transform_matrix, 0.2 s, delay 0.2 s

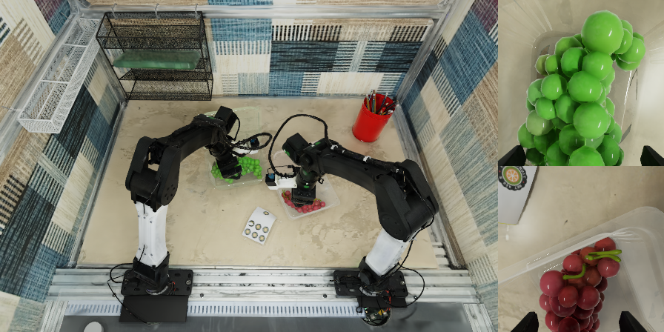R 256 -115 65, 2 9 -100, 99 -12 1, 60. L 372 97 55, 6 -27 -96, -95 -31 3, 86. Camera -186 28 925, 54 2 -84, 1 -100 -1
right matrix: 0.116 0.993 0.016 0.256 0.989 -0.117 0.092 -0.115 0.094 0.006 -0.996 0.065; gripper: 0.060
left matrix: 0.304 -0.951 0.058 0.372 -0.911 -0.308 -0.273 0.097 0.277 0.030 -0.960 0.055; gripper: 0.086

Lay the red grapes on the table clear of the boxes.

right matrix: 0.122 0.993 0.004 0.252 0.990 -0.122 0.074 -0.120 0.074 -0.005 -0.997 0.041
left matrix: 0.298 -0.951 0.080 0.377 -0.907 -0.308 -0.287 0.094 0.297 0.013 -0.955 0.042
